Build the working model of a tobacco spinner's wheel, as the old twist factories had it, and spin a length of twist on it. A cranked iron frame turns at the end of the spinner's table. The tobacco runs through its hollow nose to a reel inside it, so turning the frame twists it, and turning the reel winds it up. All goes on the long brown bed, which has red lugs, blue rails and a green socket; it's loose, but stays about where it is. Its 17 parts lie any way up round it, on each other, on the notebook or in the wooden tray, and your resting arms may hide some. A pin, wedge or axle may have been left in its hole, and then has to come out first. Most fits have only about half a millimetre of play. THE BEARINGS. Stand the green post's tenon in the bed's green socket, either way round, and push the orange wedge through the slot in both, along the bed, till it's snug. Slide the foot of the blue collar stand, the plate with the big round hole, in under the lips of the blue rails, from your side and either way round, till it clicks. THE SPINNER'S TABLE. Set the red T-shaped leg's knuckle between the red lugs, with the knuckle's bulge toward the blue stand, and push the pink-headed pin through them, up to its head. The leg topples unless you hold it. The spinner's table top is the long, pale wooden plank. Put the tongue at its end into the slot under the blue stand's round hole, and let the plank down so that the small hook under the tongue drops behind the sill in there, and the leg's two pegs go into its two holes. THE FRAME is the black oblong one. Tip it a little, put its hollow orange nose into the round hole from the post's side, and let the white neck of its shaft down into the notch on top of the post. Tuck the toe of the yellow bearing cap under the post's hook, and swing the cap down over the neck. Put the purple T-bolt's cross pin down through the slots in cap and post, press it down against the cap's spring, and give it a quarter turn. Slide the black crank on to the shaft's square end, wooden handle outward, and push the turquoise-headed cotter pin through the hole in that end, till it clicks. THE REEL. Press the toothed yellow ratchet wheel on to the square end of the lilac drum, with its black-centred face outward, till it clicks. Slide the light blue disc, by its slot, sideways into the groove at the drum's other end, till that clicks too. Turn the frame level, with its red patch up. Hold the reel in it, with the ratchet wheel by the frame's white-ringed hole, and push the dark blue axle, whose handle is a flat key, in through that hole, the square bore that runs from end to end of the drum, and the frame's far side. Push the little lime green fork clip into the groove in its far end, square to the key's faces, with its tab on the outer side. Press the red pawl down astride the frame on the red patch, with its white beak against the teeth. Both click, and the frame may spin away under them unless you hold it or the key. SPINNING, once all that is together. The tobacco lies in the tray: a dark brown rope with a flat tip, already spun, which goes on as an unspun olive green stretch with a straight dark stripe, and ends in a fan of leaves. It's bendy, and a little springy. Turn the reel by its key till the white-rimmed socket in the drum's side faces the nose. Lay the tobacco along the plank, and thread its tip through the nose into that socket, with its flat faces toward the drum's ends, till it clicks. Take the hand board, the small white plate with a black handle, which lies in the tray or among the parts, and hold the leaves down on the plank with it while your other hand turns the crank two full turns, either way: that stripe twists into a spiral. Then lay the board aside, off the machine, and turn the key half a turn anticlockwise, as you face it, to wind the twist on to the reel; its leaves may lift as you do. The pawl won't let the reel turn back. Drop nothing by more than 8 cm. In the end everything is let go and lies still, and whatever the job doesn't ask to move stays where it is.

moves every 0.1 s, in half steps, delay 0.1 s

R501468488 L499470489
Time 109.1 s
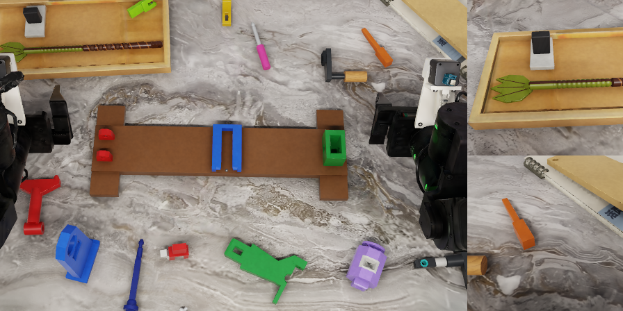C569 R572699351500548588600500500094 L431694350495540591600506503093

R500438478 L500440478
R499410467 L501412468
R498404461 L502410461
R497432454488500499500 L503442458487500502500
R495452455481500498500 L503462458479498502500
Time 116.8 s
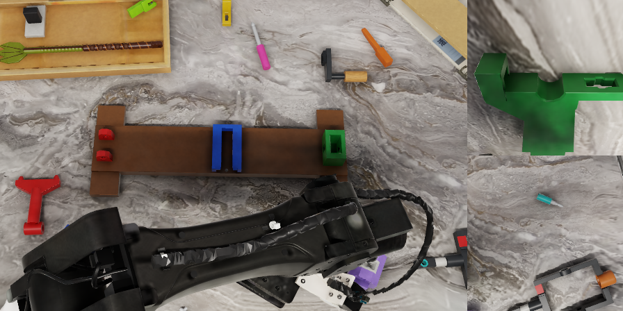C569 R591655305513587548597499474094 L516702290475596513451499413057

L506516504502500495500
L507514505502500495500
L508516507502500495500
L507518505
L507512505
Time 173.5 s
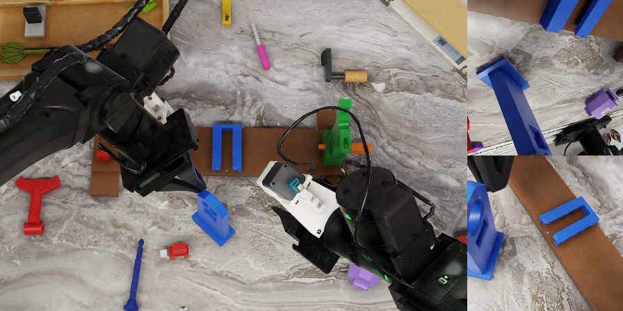C569 R521683306446565554556480580029 L495686311556580479580455540000

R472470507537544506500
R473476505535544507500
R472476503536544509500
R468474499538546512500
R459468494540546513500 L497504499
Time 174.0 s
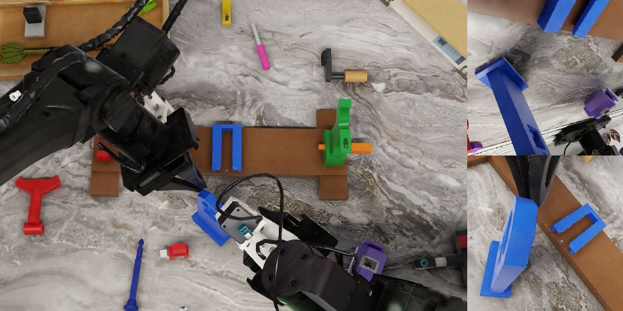C569 R512686300458560568563465569029 L496686312556580479580455540000

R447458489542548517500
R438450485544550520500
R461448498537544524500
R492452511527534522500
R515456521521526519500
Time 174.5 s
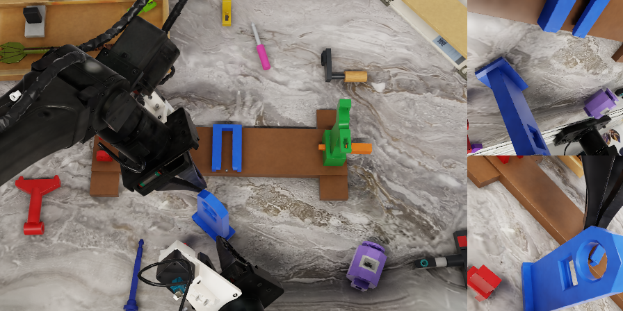C569 R500687293472546584572453550029 L496686312556580479580455540000

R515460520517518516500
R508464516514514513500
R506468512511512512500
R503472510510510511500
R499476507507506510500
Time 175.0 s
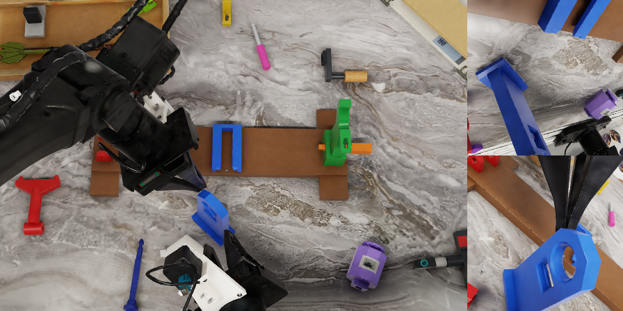C569 R502685294476542588576452543029 L496686312556580479580455540000

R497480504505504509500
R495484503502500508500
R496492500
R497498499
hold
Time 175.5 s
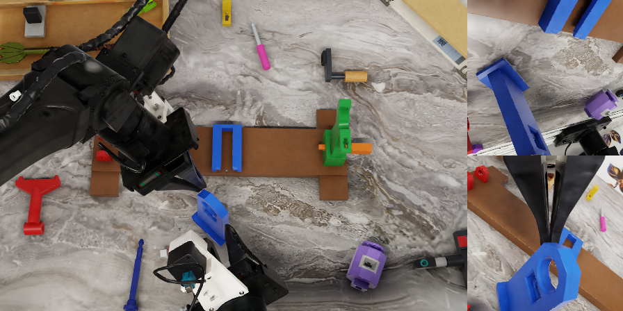C569 R502682295476538590580456540029 L495686312556581479580455540000

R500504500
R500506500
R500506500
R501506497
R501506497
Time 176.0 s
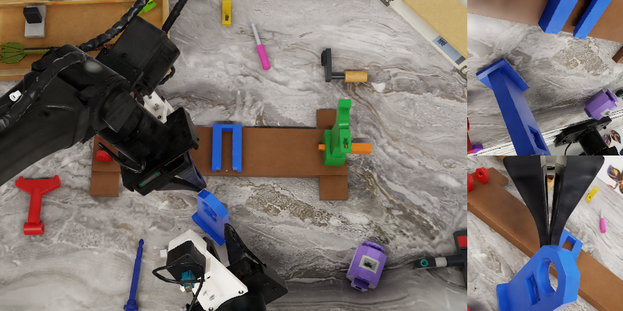C569 R502682295476537590580455540029 L495686312556581479580455540000

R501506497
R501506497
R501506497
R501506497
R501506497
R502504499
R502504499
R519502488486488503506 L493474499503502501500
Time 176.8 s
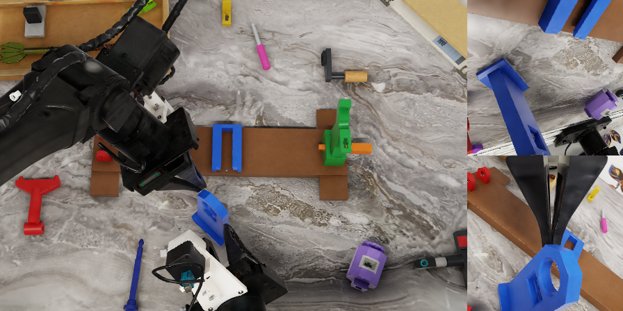C569 R502682295475538589580455541029 L495686312556581479580455540000

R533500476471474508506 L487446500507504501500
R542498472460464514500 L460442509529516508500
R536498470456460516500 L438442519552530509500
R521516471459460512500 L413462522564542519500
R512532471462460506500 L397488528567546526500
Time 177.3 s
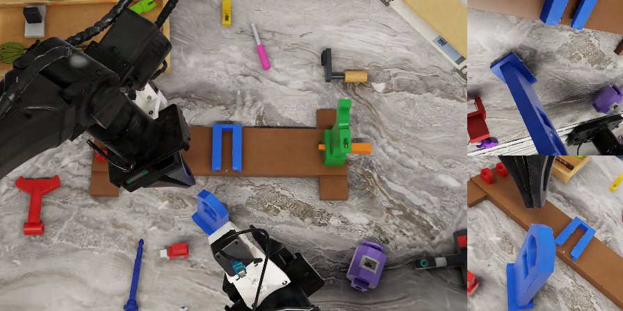C569 R509679293459549577577474558034 L491680312551585485584454528000

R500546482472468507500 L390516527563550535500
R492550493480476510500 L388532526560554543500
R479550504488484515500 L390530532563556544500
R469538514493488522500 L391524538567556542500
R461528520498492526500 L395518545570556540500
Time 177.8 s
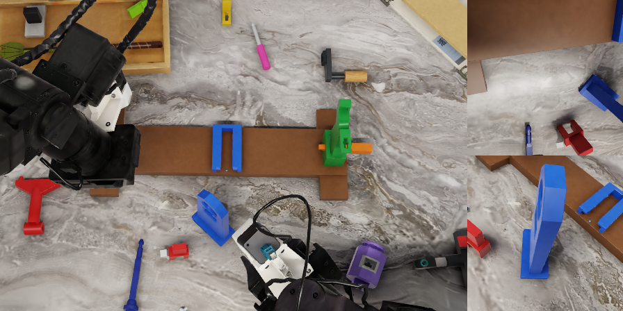C569 R513690292449559563570486570034 L471685313529596503595471488000

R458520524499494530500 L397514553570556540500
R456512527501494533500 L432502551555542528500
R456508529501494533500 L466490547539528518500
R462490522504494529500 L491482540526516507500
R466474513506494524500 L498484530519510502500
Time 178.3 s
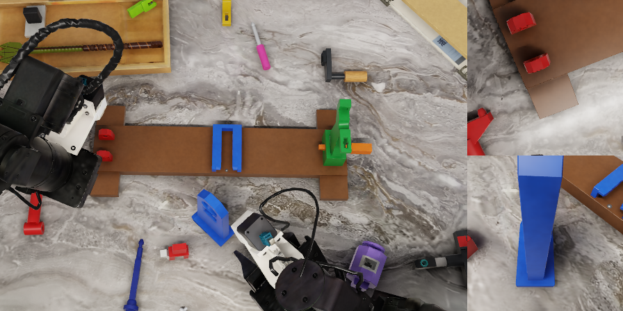C569 R511702297444558559571496570034 L456689316514596523591496459000

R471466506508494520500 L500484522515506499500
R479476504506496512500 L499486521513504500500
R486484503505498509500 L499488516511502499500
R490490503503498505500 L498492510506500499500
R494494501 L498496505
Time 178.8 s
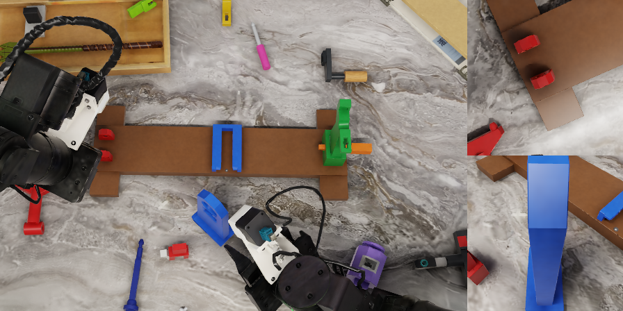C569 R508698298439551560570500571034 L456687319515595529590499456000

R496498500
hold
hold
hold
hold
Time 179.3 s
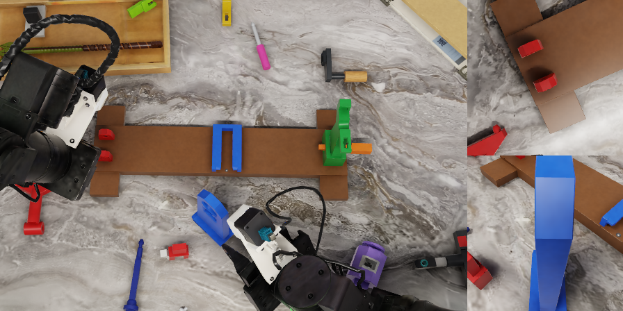C569 R507698298438551560570500572034 L456687319515594529590499456000

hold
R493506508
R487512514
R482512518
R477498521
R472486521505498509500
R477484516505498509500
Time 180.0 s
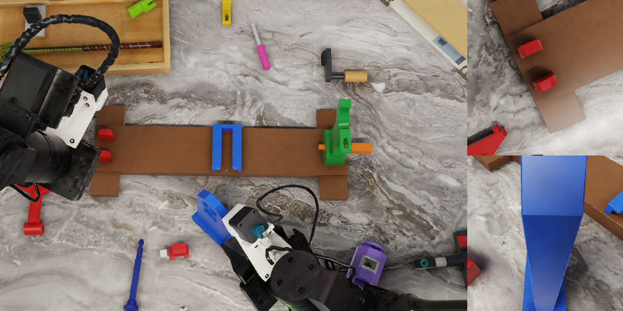C569 R506702300439553559570499572034 L456687319515594529590499456000

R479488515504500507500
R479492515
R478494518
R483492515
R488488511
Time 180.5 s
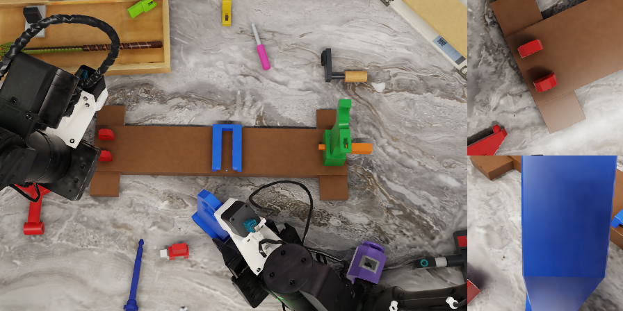C569 R504703301439552559569500572034 L456687319515594529590499456000

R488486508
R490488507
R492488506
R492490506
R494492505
